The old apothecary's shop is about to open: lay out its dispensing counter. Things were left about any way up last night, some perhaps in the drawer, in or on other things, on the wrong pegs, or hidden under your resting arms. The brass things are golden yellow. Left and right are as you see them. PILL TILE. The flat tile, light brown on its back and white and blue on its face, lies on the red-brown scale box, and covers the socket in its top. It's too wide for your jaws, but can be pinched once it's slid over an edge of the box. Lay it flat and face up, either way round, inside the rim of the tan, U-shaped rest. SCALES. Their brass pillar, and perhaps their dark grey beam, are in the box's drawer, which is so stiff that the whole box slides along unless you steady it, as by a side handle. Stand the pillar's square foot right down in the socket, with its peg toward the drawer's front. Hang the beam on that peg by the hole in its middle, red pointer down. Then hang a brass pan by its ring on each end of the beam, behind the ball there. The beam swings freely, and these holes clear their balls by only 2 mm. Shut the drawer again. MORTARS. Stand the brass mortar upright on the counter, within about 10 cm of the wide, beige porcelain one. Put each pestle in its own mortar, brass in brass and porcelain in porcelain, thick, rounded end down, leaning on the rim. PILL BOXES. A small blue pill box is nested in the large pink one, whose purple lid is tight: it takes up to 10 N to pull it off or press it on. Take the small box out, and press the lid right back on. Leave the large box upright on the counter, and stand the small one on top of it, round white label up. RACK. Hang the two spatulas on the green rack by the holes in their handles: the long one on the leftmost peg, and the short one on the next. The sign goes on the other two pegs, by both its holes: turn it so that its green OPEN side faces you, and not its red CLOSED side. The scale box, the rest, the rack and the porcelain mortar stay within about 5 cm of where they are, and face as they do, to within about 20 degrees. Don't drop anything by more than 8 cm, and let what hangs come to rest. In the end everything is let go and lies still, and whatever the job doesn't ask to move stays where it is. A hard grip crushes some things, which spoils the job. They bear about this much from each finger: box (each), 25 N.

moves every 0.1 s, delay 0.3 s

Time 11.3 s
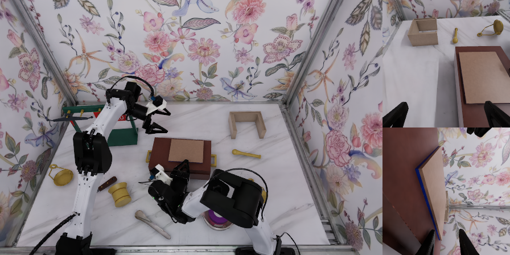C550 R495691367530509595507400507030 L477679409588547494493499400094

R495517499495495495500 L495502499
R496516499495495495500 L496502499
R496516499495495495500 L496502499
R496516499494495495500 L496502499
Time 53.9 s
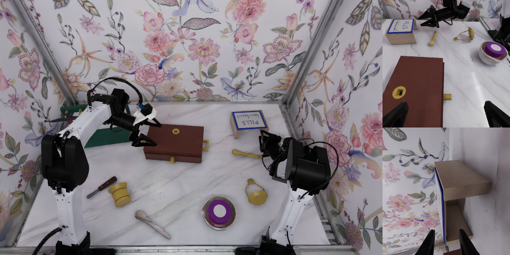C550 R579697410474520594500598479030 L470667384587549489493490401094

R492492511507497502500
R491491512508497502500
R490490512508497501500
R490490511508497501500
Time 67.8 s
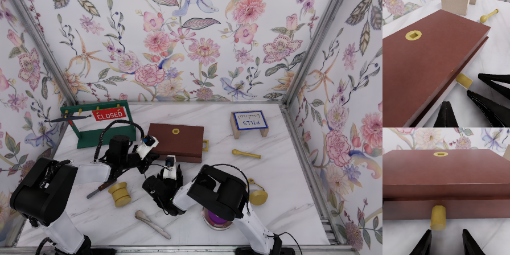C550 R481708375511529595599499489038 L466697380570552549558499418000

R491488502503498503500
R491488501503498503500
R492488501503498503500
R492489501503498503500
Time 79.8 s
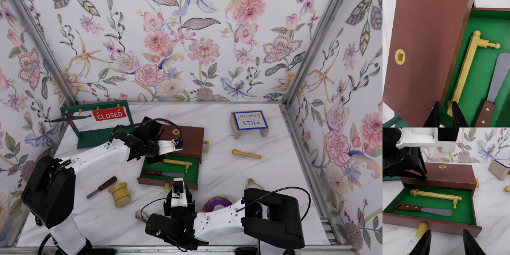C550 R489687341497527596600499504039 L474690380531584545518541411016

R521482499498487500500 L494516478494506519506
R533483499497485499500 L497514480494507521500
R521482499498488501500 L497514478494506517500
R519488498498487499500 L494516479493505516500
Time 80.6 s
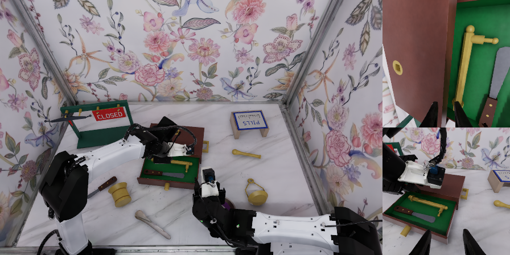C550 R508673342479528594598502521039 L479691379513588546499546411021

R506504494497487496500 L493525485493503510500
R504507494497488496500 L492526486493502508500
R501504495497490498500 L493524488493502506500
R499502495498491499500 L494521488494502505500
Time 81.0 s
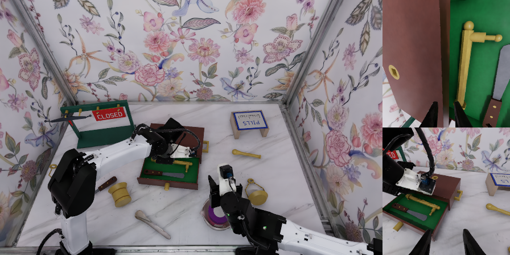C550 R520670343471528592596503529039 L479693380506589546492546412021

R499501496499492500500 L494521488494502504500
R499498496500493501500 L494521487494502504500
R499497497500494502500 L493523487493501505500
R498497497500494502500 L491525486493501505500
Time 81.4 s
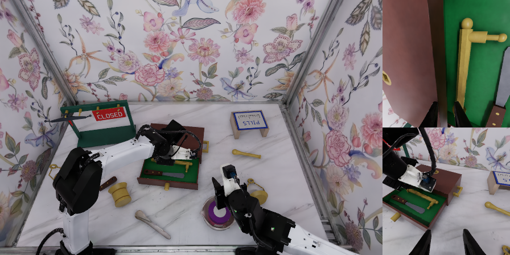C550 R523672342467533589594499535040 L480697381504589545490545411021

R498497497500495503500 L490527486492501505500
R497496497501496503500 L490527485492501506500
R495496497501496503500 L489527483491501506500
R495496498501497503500 L489527483491501506500
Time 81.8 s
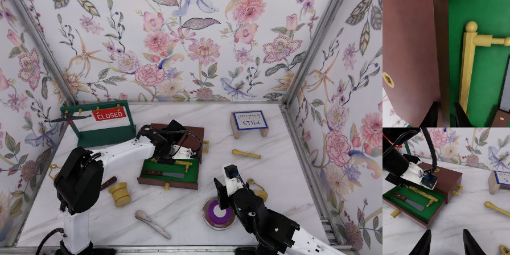C550 R525672342464534587592498538040 L481697382505588547490547412021

R496496498501497503500 L489526483491501506500
R496495499501498503500 L489527483491501506500
R497495499501498503500 L489526483491501506500
R497496500501499503500 L489526483491500506500
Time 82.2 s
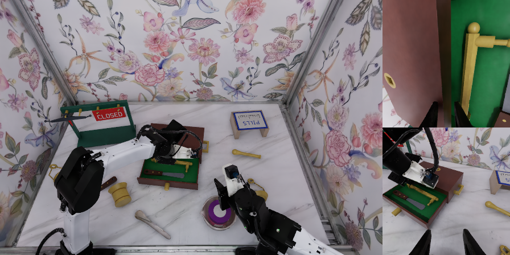C550 R524672341463535586592498540040 L481697383506588547490548413021

R498496500 L489526483491500506500
R499496501 L489526483491500506500
R499496501 L489526483491500506500
R499497501 L489526483491500506500
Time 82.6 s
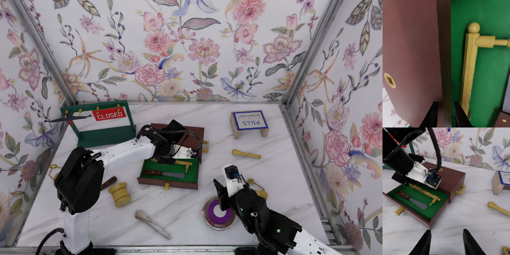C550 R524672341461534585591499542040 L481697383506588547490548413021

R500498501 L489526483491500506500
L489526483491500506500
L489526483491500506500
L500500500500500500500
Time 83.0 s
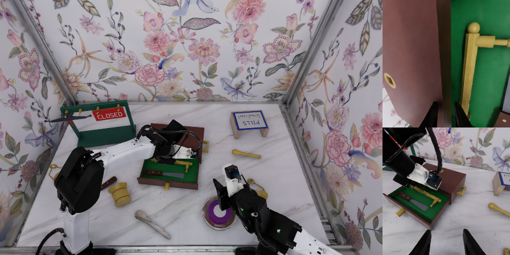C550 R524671341460533586591500542040 L481697383506588547490548413021

R500500500
hold
hold
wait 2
L498498495
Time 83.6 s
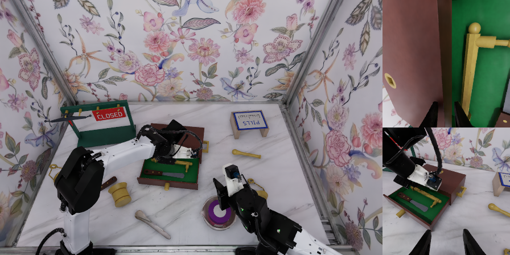C550 R524671341460533586591500542040 L481697383506588548490548413021

L497496491498501501500
L495497485497500502500
L492497480495500503500
L490498475494500504500
L487498470492499505500
L485501469491498505500
L484504469491499506500
L485507473492499505500
L487509476492499505500
L488511479492499505500
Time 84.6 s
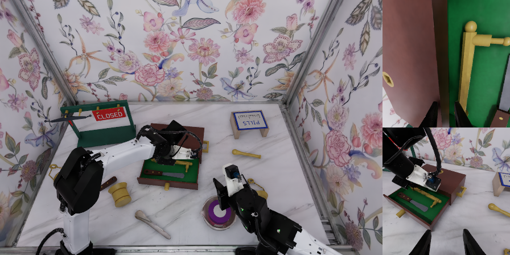C550 R524671341460533586591500542040 L480697382505588547490547412022

L488514480492499505500
L487514479491500506500
L487517480491500506500
L488520481491500506500
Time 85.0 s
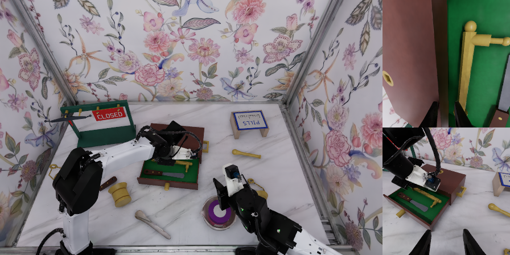C550 R524671341460533586591500542040 L480697381505588547491548413022

L488520481491500506500
L488523482491500506500
L488526484491500506500
L488526484491500506500
L488526484491500506500
L488526484491500506500
L488526484491500506500
L488526484491500506500
L488526484491500506500
L488526484491500506500
L488526484491500506500
L488526484491500506500
L488526484491500506500
L488526484491500506500
L488526484491500506500
L488526484491500506500
L488526484491500506500
L500500500500500500500
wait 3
L500496497
L500490496
L500486493
L499482491
L497481487497500501500
L496481483496500502500
L495482480496500502500
L495483479496500501500
L495484480497500501500
L497484480497500500500
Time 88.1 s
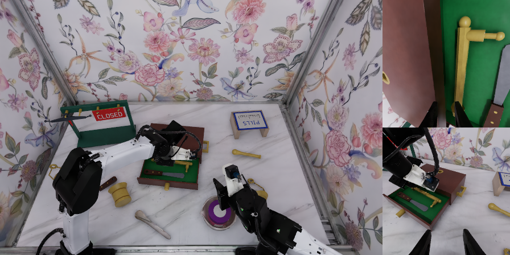C550 R524671341461533586591500542040 L479697380503590544490544411022

L498483483
L499485485
L499487486
L499490487
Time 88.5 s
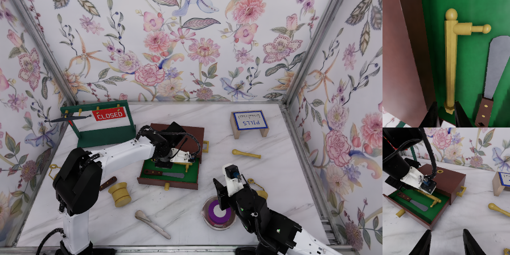C550 R524671341461533586591500542040 L477698377499591541489540409022

L500491488
L503487491501501497500
L504484492502501497500
L505482493502500497500
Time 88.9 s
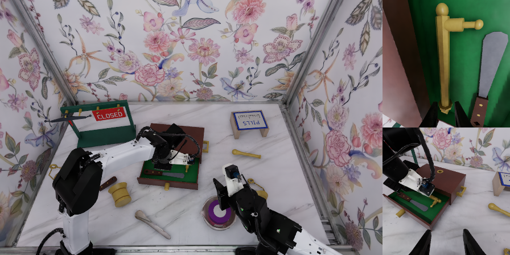C550 R524671341461533586591500542040 L476700375498592539488538408022

L504482493502500497500
L504483493502500497500
L504483493502501497500
L503484494501501497500
L501489495
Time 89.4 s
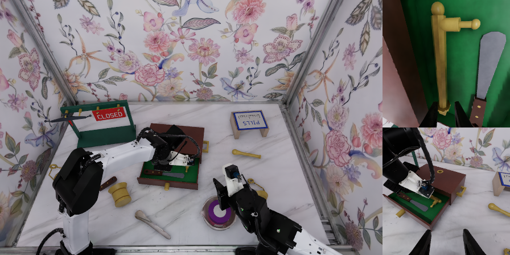C550 R524671341460533586591500542040 L476701375498592539488538408022

L498497496
L498503497
L498503498
L499503499
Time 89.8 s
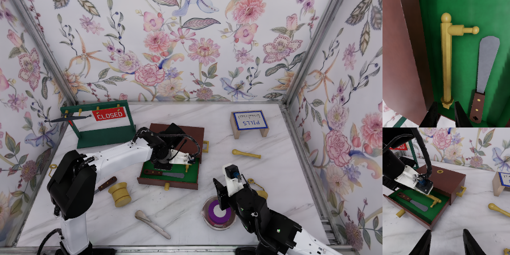C550 R524671341460533586591500542040 L477696374501591541489541410022

L500502499
L499502500
hold
hold
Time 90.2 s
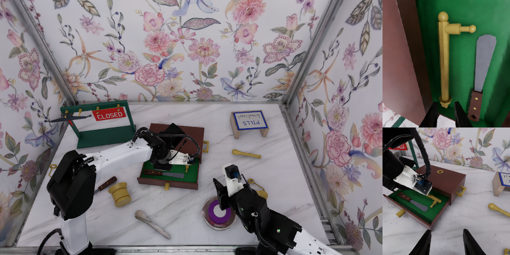C550 R524671341460533586591500542040 L477696373501592540489540409022

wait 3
L500505502
L500508505
L501511507501499500500
L502514509
L502517511
L502519512
L501518512
L500516511
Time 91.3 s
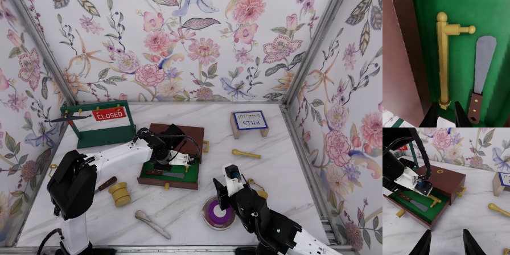C550 R524671341461533586591500542040 L477697374501591540489540409022

L501515510
L501514510
L501515509
L500516509
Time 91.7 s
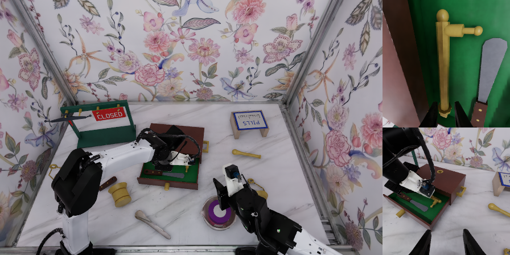C550 R524671341461533586591500542040 L477701376500591540490540409022

L500516509
L500516509
L501516509
L501516509
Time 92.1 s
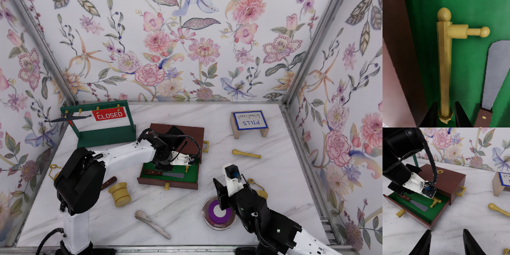C550 R524671341461533586591500542040 L477703377500591541490541409022

L501516508
L500516508
L500513507
L500511506
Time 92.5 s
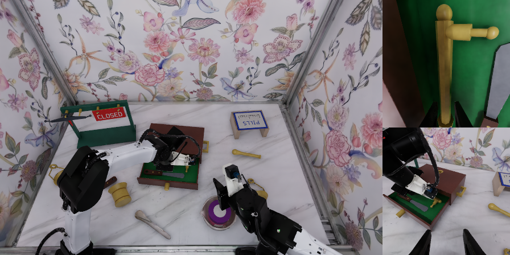C550 R524671341461533586591500542040 L477706378500591541490541409022

L500509505
L500509505
L500509505
L499508504
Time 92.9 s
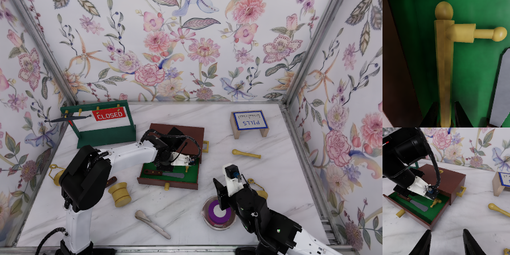C550 R524671341461533586591500542040 L478707379501591541490541409022

L500504502
hold
hold
hold
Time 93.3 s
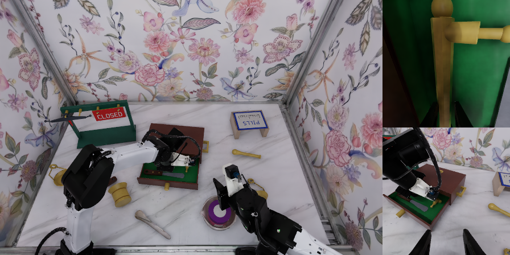C550 R524671341461533586591500542040 L477710380500591540489540409022

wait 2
L500499497
L500499495499500500500
L500498492
L500497491498501500500
L500497489497500500500
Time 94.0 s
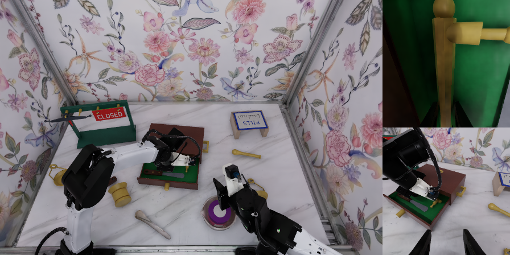C550 R524671341461533586591500542040 L477710380500591541489541409022

L499497487496500500500
L499497487494500500500
L499497486492500500500
L499497486490500500500
L499498487488500501500
L500498489488500501500
L500500492488500501500
L498501493489499502500
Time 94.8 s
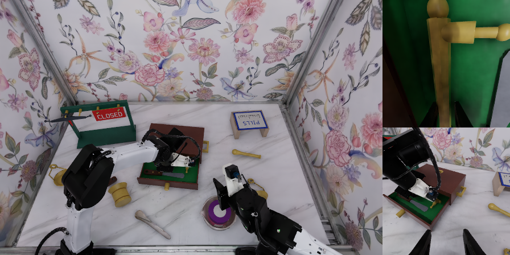C550 R524671341461533586591500542040 L477710378500593537489537408022

L497501492488499502500
L497501492488500502500
L497501491488500502500
L497501491488500502500
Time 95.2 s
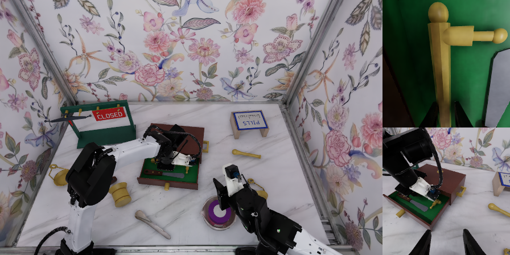C550 R524671341461533586591500542040 L478710378500595530488530405022

L497501491488500502500
L497500491490500502500
L496500491493500502500
L496499492495500502500
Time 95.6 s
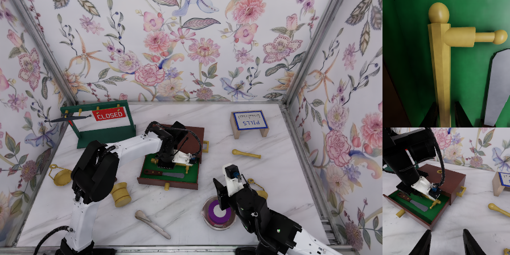C550 R524671341461533586591500542040 L478710378500598521489521403022

L497499493496500502500
L498499493496500501500
L498499494497500501500
L499500496
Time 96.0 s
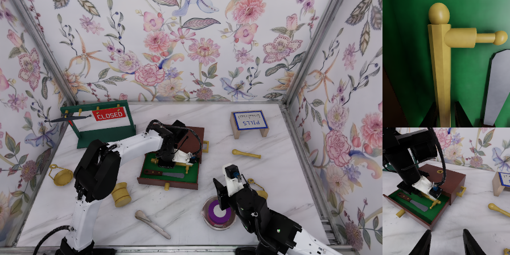C550 R524671341461533586591500542040 L478710378499598518489518402022

L499500498
hold
hold
hold
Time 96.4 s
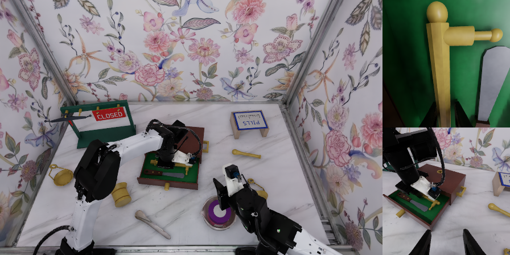C550 R524671341461533586591500542040 L478710376499599516489515402022

hold
L500500501500500500478
L500500501500500500478
L500500501500500500486
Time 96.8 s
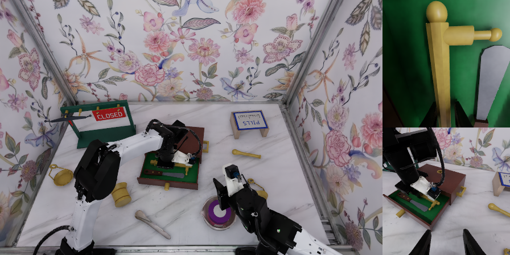C550 R524671341461533586591500542040 L478710376498599515489515402022

L500500501500500500486
L500500501500500500486
hold
hold
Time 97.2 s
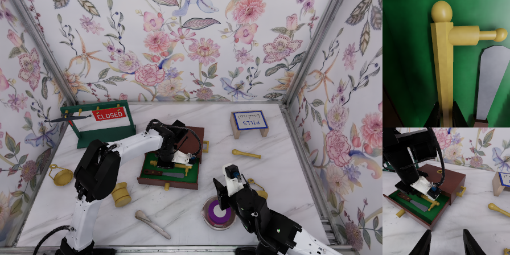C550 R524671341461533586591500542040 L478710376498599515489514402015

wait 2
L500490498
L500480496
L499469493
L500459493
L496453493502500491490
L493447494503500483490
L489446495503500477490
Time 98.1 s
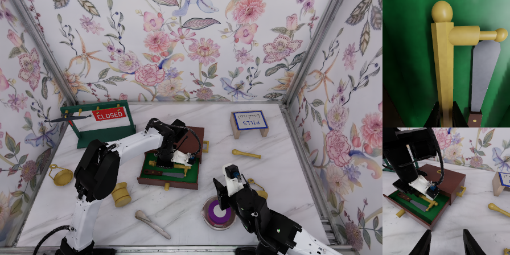C550 R524671341461533586591500542040 L477708375496599512489511401015

L487451498503500474490
R491498504501498503500 L490459499503501472490
R482495509502496506500 L495463499503502470490
R469491514504492510500 L499463499504503471490
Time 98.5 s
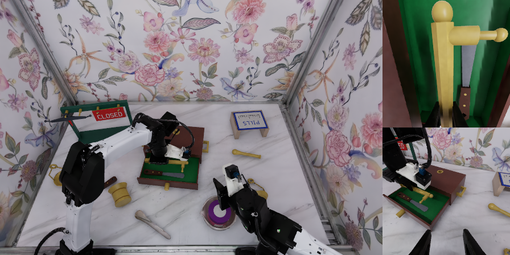C550 R524671341461533586591500542040 L474698373505599511491511401015

R461487517506490514500 L502461500505503471490
R462484515507489515500 L505464500506503475490
R460481515508488517495 L505465499506503476490
R458479515509488518495 L504465499506503476490
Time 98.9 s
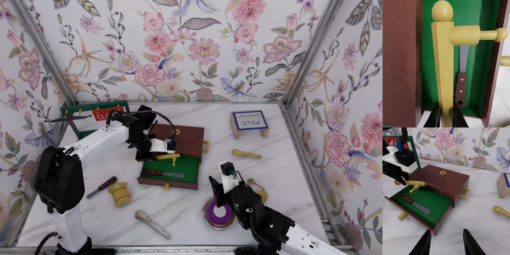C550 R520672344459533585590502543040 L466691372527596509498510400015

R458478514509488519500 L502465499506503476490
R457473514510487520500 L501463499507503476490
R457466515511487522500 L502462499507503475490
R458461515511488523500 L503462498507504476490
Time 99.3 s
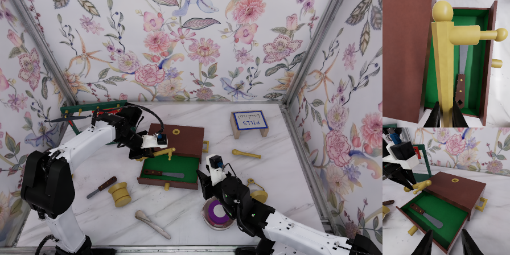C550 R507672350448527581585509551036 L464685373547588510502510400015

R457459515512487523495 L503463498507504476490
R457460514512487523495 L502463497507504477490
R460463513511487522500 L502464495507504478490
R464465511510488520500 L504467495507504482490
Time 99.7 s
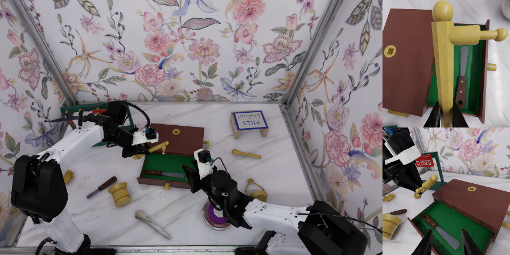C550 R495671356438517577578518559035 L460679374561578511506509401015

R469467508509489519500 L506470495507504485490
R474470506508490516500 L508474495507504488490
R479476504507491514500 L507476495507504489490
R485480502506493511500 L505477495507503490490
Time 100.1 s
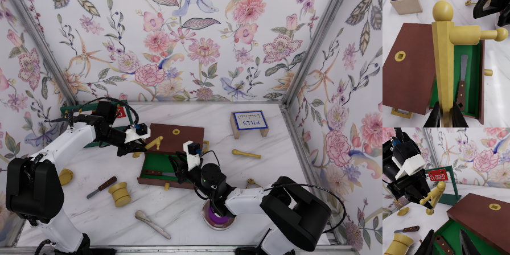C550 R482667362429502571569526568031 L458675374571569511508508401015

R488484501505494509500 L505478496507503491490
R490486501504495507500 L505478496507503492490
R491488501504495506500 L505479496507503492490
R491491501503495506500 L505479496507503492490
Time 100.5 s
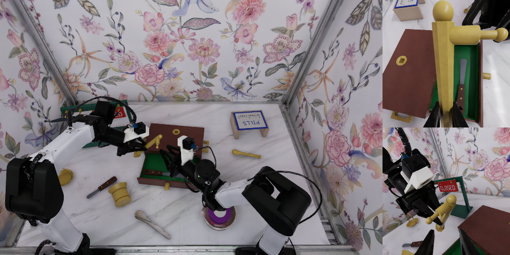C550 R476662365426492566562530573031 L459674374574566511508508401015

R491490500504495506500 L506479494507503492490
R490490500504495505500 L507479493507503492490
R492491499503495504500 L509481492506504493490
R494493498502496503500 L510484491504505493490
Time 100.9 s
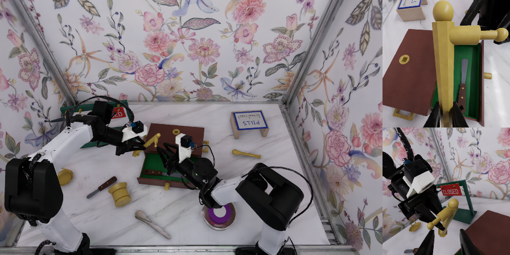C550 R473661366425487565559531575031 L457673375575565512509508401015

R496495496502496502500 L509488492503504494490
R497496496502496502500 L507490494502503495490
R497497496502497501500 L505491496502502497490
R498497496502497501500 L503492499503501498490
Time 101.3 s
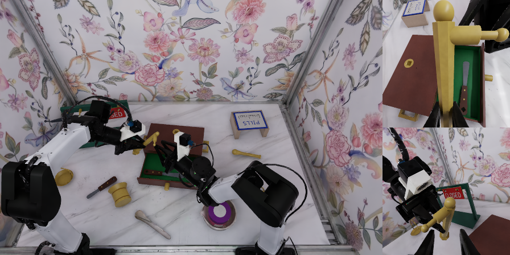C550 R471659368424484563556532576031 L457670374578562514509511401015

R499498497 L502495500
R499499498 L500497501
hold
L499502501
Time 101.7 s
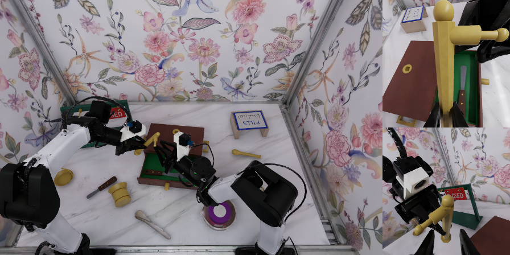C550 R470659367423482561555532577031 L459668373580559513507512401015

L499502501
L499502501
L499502501
L499502501
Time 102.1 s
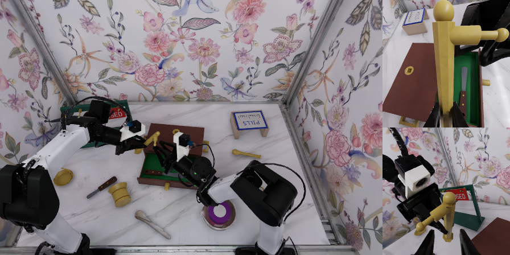C550 R470658366422481560553532579031 L459667373580558514507514401015

L499502501
L499502501
L499502501
R495499505499502500500 L500502501
R491497509498503500500 L500502500
R487496511498503501500 L500502501
R488499510497504500500 L499502501
R491501506497503500500 L499502500
R491500504 L499502500
R491498503 L499502500
R490497504 L499502500
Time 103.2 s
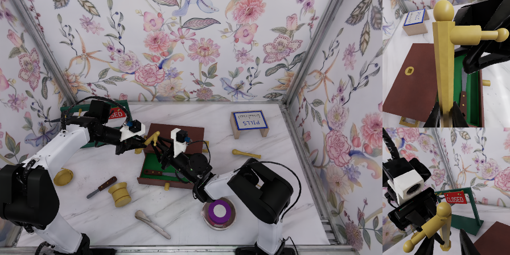C550 R468657370424481562555532577031 L459667373580558514507514401015

R489496503 L499502500
R489494503 L499503500
R491494501 L499503500
R493493499 L499503500
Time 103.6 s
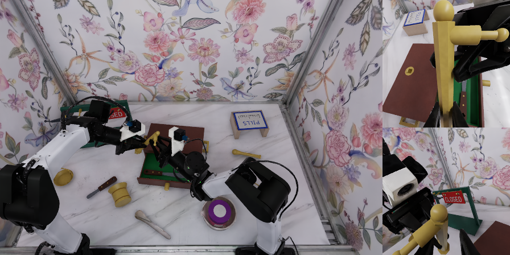C550 R466658372425482564557533575031 L459667373581558514507514401015

R494493498 L500503499
R494493497 L500503499
R494493497 L500503499
R494493497 L500502499
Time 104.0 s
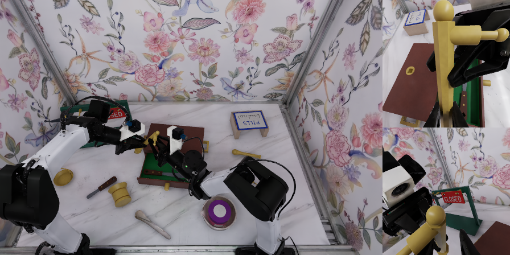C550 R465658373425483564557533575031 L459667373580558514508514401015

R495493498501499501469 L500502499
R495493497501499501469 L501502499
R500495501501501501487 L502502497
R501495502501501501487 L502502498
R501495502501501501486 L502502498
R501495502 L502502498
